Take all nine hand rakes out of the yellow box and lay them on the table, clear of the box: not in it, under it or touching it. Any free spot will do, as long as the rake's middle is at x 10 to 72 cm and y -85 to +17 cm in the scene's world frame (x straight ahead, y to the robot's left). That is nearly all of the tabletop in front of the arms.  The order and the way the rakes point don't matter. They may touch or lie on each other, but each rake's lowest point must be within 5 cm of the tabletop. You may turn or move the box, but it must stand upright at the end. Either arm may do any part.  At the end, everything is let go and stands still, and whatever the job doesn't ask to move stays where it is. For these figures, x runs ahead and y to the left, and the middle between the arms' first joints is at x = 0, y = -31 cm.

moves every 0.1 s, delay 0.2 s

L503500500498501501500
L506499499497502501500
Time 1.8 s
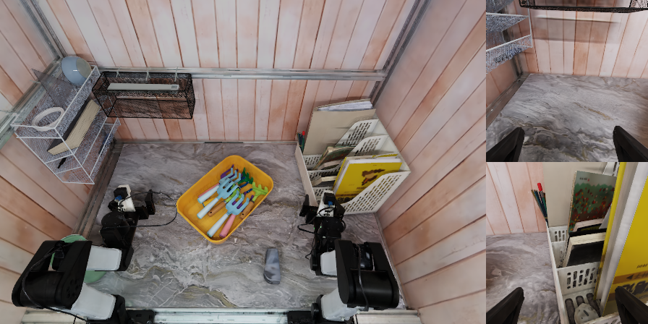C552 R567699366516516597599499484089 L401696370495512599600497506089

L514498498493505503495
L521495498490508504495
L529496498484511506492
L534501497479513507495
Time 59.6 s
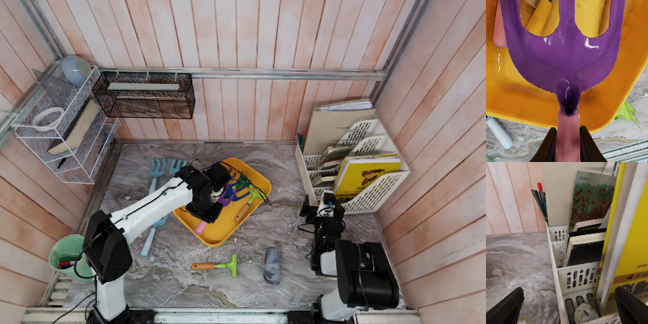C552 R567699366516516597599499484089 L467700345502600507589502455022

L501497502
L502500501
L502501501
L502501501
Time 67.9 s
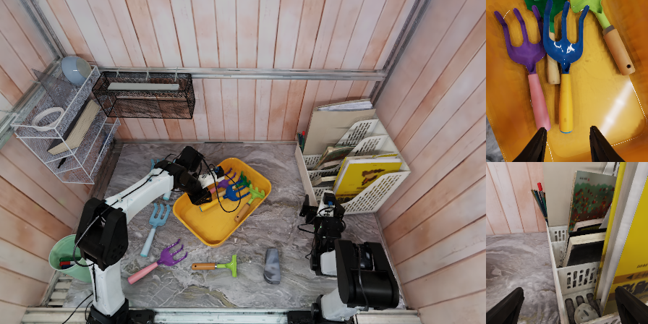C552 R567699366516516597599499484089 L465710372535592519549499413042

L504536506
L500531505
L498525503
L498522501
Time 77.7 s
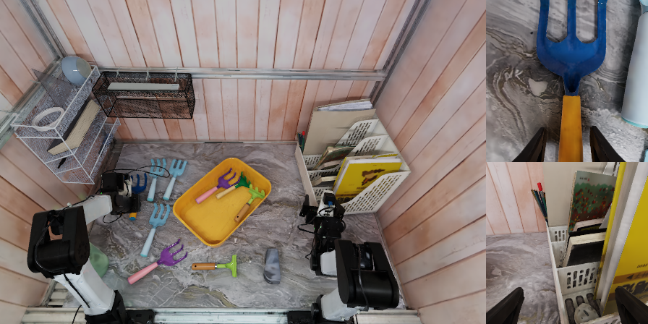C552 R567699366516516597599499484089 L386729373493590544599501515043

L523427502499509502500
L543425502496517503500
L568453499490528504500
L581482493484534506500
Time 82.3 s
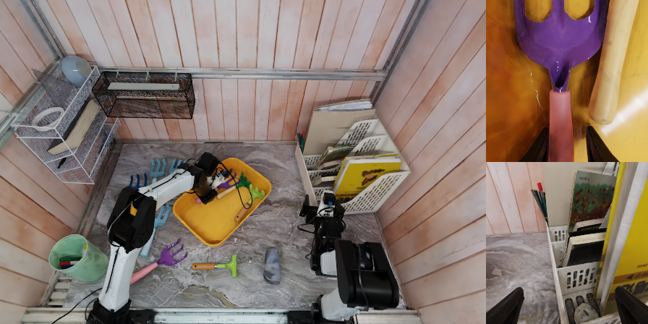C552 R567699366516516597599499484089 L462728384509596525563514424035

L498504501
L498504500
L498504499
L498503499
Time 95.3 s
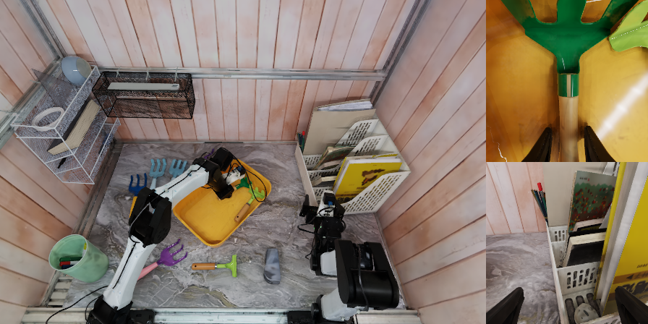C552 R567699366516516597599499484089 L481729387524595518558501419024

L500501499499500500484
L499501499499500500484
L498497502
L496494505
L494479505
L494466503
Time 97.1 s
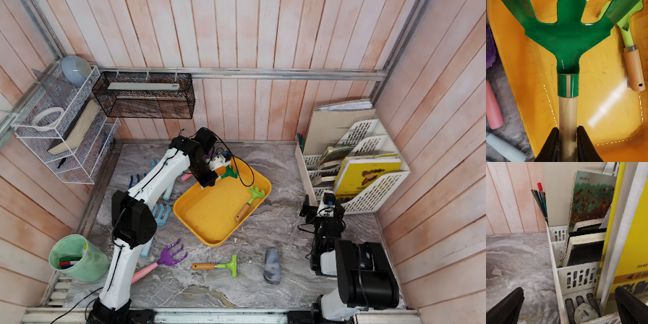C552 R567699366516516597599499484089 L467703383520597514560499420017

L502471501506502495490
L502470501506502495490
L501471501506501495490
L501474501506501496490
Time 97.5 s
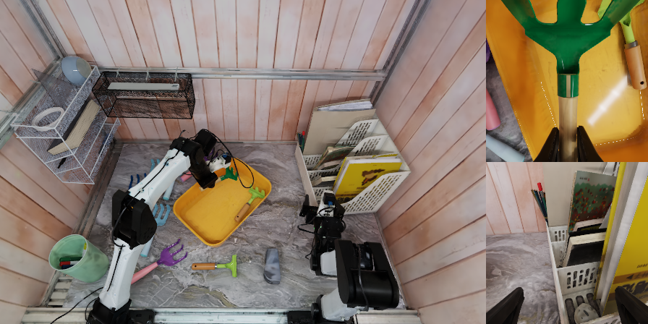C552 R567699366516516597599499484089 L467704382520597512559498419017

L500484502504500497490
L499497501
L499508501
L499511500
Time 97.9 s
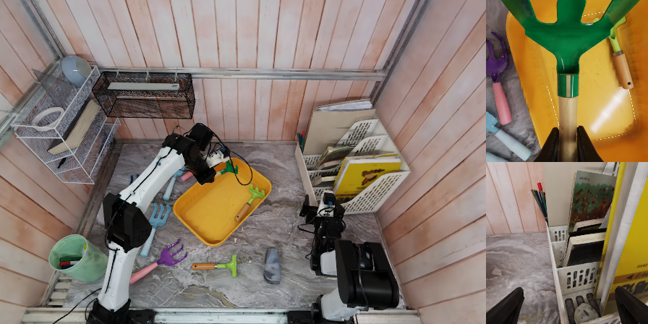C552 R567699366516516597599499484089 L467695382525595518558501418017

L500510500
L500509500
L500508500
L500508500
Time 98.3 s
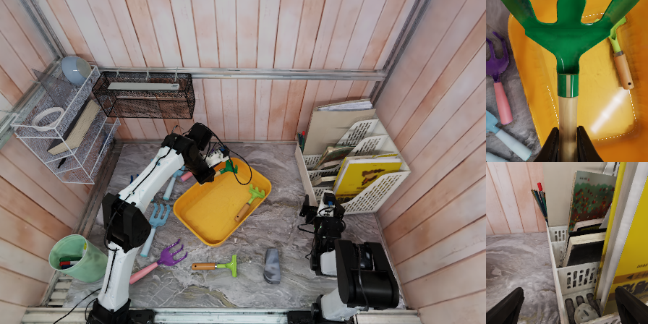C552 R567699366516516597599499484089 L467694382525595519558501419017

L500508500
L500507500
L500506500
L500503500
hold
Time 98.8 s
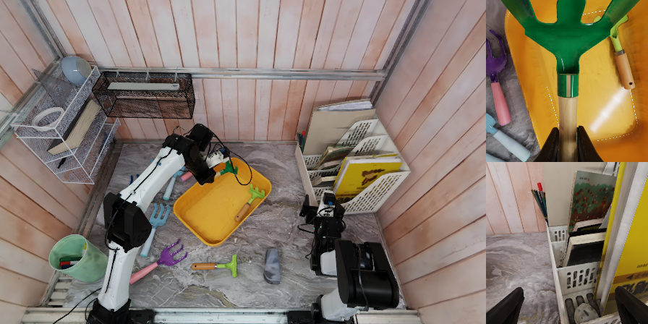C552 R567699366516516597599499484089 L467696382525595518558500419017

hold
hold
L497499498500497500490
L493498497501495500490
L481496491501486500490
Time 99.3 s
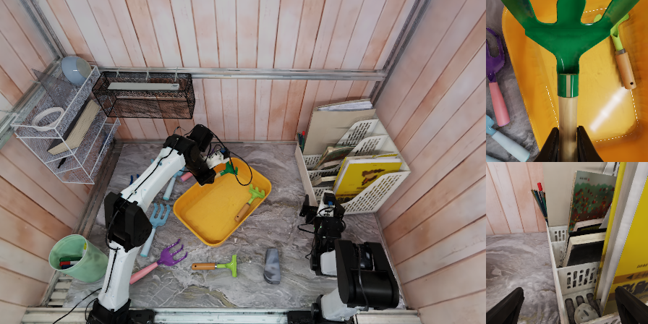C552 R567699366516516597599499484089 L467697382524596517558500419017

L471487488504478500490
L456473484509465500490
L447464485514454499490
L441465485515446500490
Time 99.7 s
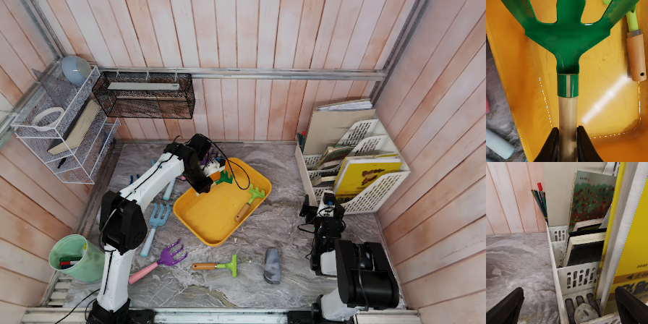C552 R567699366516516597599499484089 L460705376519598512567496426017

L439470487515441500490
L440477488514438501490
L438482484512437502490
L437482481512436502490
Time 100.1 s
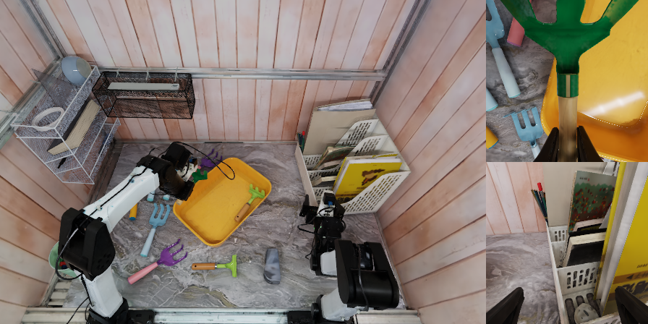C552 R567699366516516597599499484089 L442699368507596526594502466017

L434482479512436503490
L432482476512436503490
L430484472510436504490
L428494467509437504490
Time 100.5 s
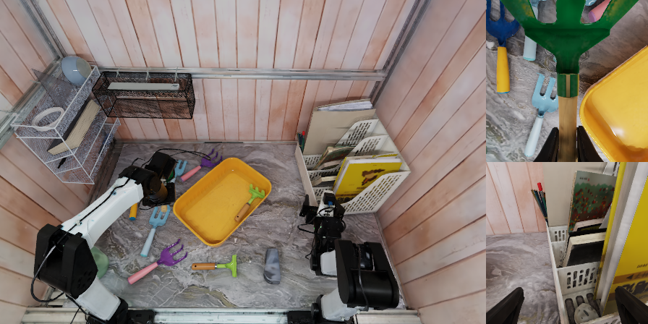C552 R567699366516516597599499484089 L425698361488594531597504525017

L427503463507439505490
L439525466505450504490
L453540474505462504490
L474551486505477503490
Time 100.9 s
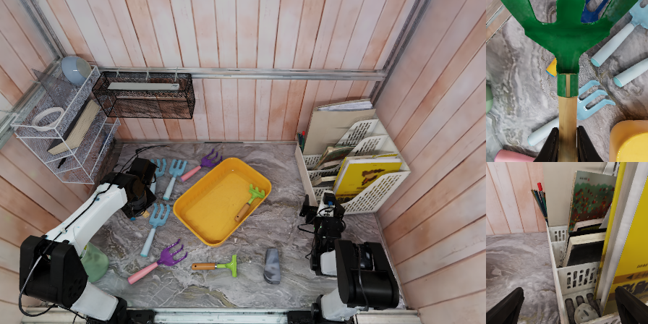C552 R567699366516516597599499484089 L404700353470593522565503576017

L486553499506487503490
L492546509507494503490
L494539512507496503490
L494524512507497503490
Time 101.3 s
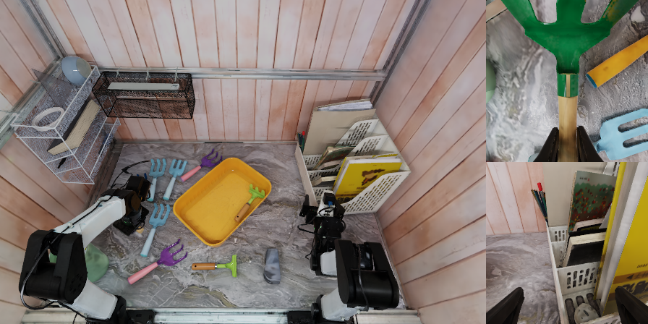C552 R567699366516516597599499484089 L396716345466593512545505589017

L494514511507497503490
L494505508505498503490
L494501504503498503490
L494500501502498503490
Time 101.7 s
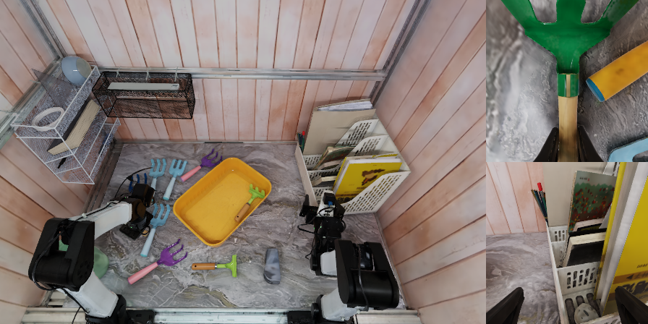C552 R567699366516516597599499484089 L396729347466593515544502590017

L494501500501498503490
L494500499501498503504
L494499498500498503500
L494499497500498503522
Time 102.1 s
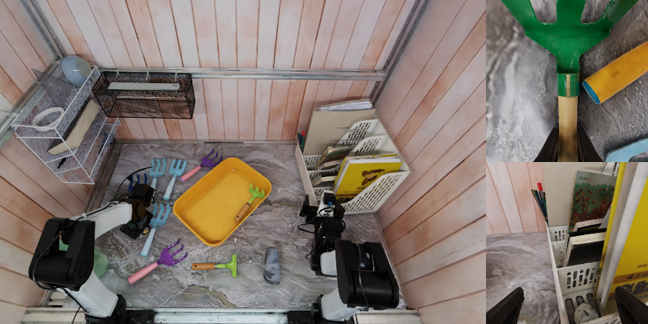C552 R567699366516516597599499484089 L396729348466593516544500590017

L494499497500498503521
L494499495499498503514
L494499495499498503500
L494499495499498503500
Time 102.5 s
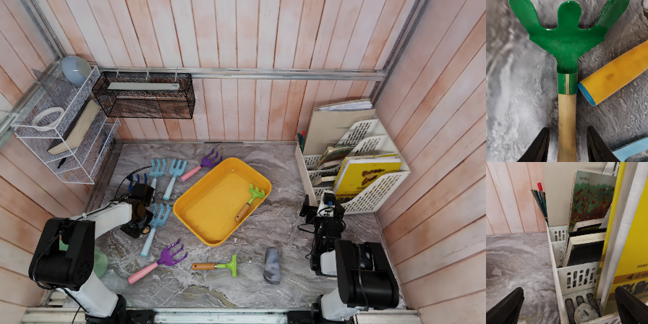C552 R567699366516516597599499484089 L396729349467593518544498590037

L494499495499498503500
L495498496499499503500
L496498497
L498498498
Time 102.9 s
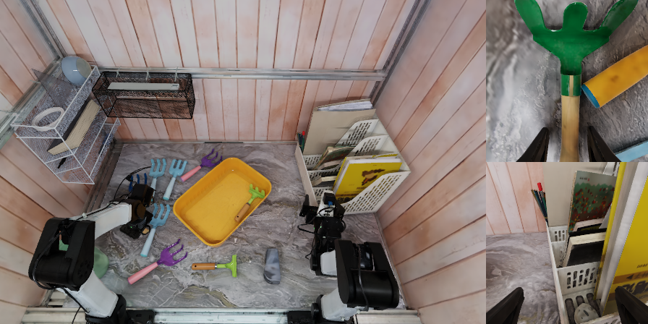C552 R567699366516516597599499484089 L395729349466592517543499590038

L499499498
hold
hold
hold
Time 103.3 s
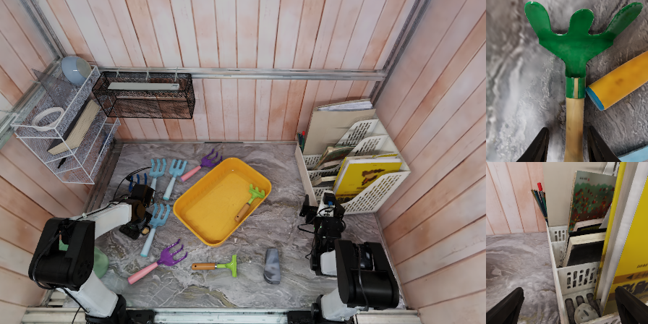C552 R567699366516516597599499484089 L394729348464592516542500591038

hold
L501499501
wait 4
R497500500498501501500 L501490501
R494499499497501501500 L501481501
R487498499492503503500 L501459502
R481496499489505504500 L501439505
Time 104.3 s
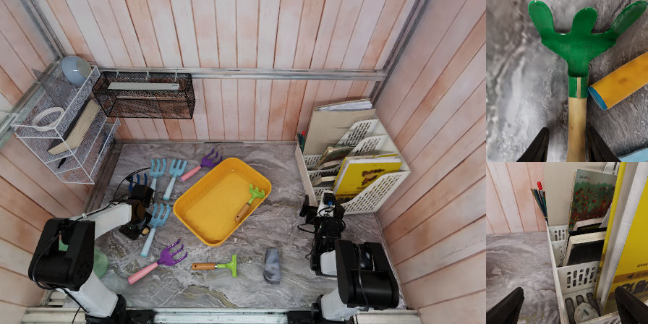C552 R567699365516517597599499484089 L394729347463592516542501591038

R476498498483507506491 L500432505
R476506496478510506491 L500436499
R475515493472512507490 L500456492495500500500
R475521490468513507495 L500471489494500501500
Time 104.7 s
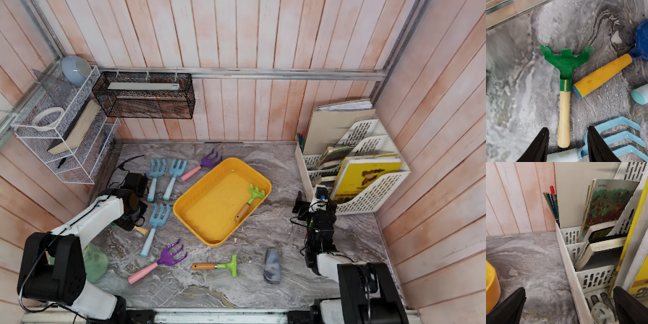C552 R558694367515523596599502484083 L395711351464591521542496591038

R474523487465514507492 L500486491495500500500
R473521485464515506494 L500492494497500500500
R470523483462516506490 L500494499
R468527481460516506493 L501493503
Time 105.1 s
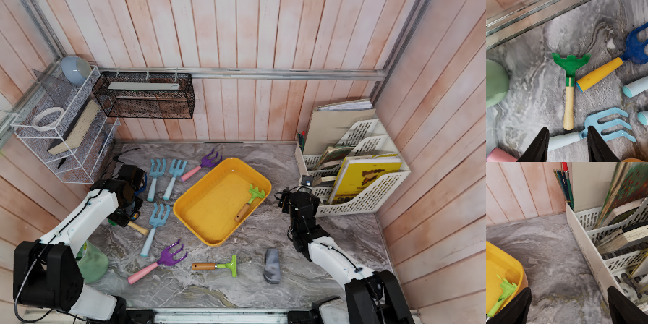C552 R546693368516543589598507479073 L394703349464592517542500591038

R466529478458517506490 L501493504
R465527477458517506493 L501493505
R464526476458516506490 L501494505
R463525474458515506493 L500496503
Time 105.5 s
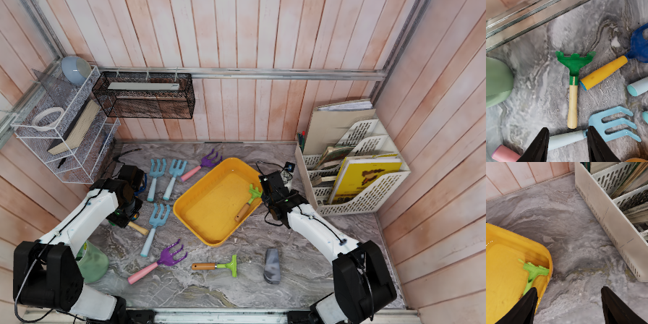C552 R529695371518573566593509465059 L394702347463592515542502591038

R465524473459514506491 L500498501
R466522472461512506494
R473520471465510504493
R479516471469508502500
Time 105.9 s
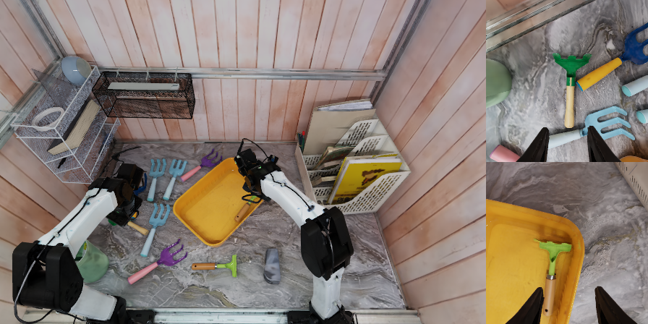C552 R513701373514592536587506451048 L394701348464592517542500591038

R488512472475506500500
R494509473480504499500
R501506475485502497500
R503505480489501496500
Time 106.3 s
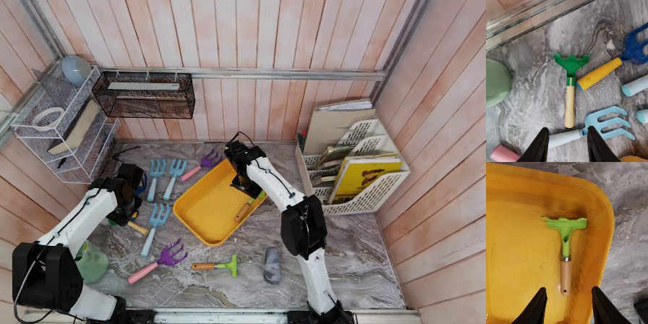C552 R504704372508599514583501444043 L394701348464592517542500591038

R504504484492501496500
R503505486493500496500
R503505487494500496500
R503505488494500496500
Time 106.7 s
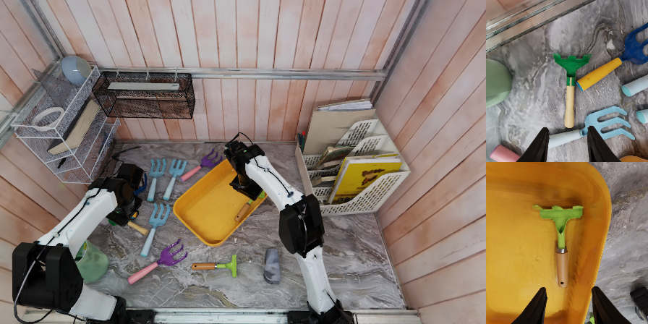C552 R504705370507599508582499443043 L394701348464592517542500591038

R503504490495500497500
R503503493497500498500
R503500496
R502500498
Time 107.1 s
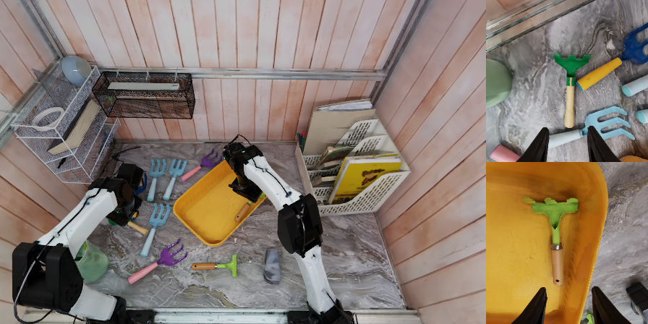C552 R504706367510599504582494443043 L394701348464592517542500591038

hold
hold
hold
hold
hold
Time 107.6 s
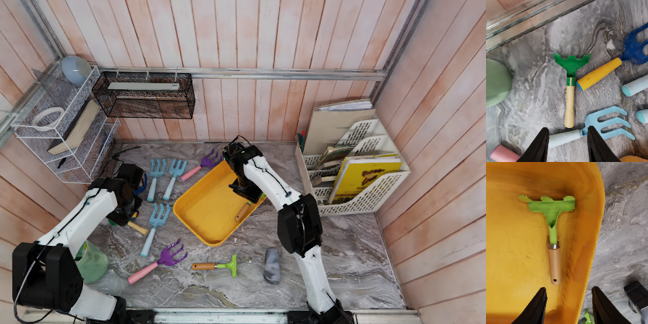C552 R505706367510599503582493443043 L394701348464592517542500591038

R500498501
R499497502
R499497502
R499497502
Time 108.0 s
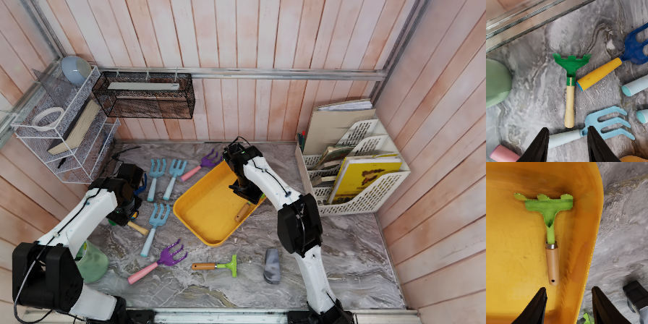C552 R505707366511599502582492443043 L394701348464592517542500591038

R496505503501500499500
R493512504502500498500
R487528506503500495500
R483545508503499492500
R486555508501500491500
R491558508501500492500
R498548507501501494500
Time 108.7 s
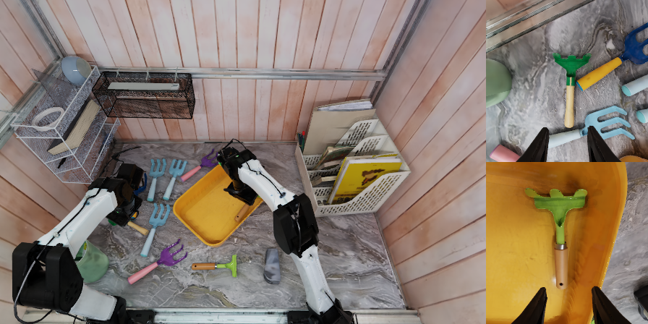C552 R501710367512599506582493444043 L394701348464592517542500591038

R502539508502501497500
R501530508503501498500
R502528506
R503522505501501498493
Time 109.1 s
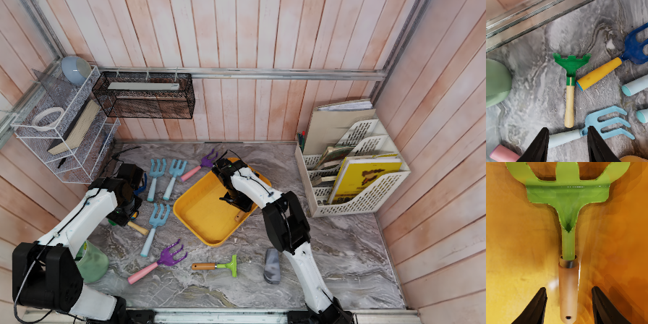C552 R499724367517598505582489444043 L394701348464592517542500591038

R504518503500501497493
R504515502500501497500
R505514501499501496500
R506514501499500496500
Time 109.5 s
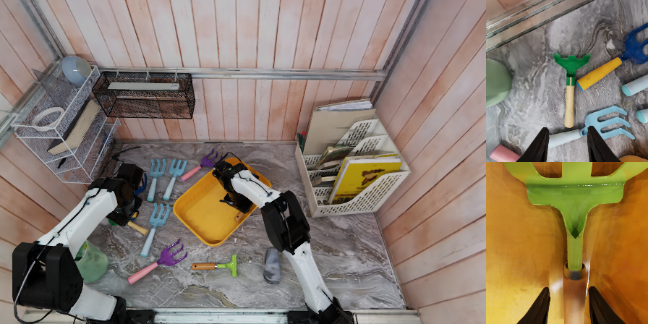C552 R498728368516599507582491444036 L394701348464592517542500591038

R506513501499500496500
R505510500499500497500
R504507500
R504507500
